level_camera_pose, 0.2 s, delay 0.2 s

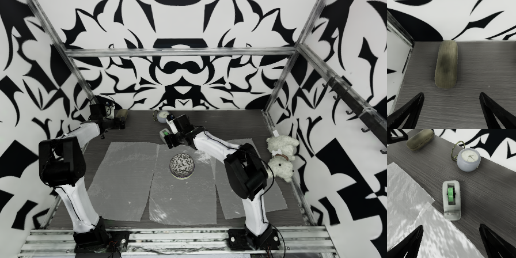R -99 685 497, -45 73 52, 79 5 61, 88. L -450 707 617, -9 69 72, 100 7 6, 88. Camera 800, 0 78 63, 100 0 0
R475671374455573552579505561088 L388677404491569572600507506088

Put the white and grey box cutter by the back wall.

R471673379455571554578501563088 L388677404491569572600507506089
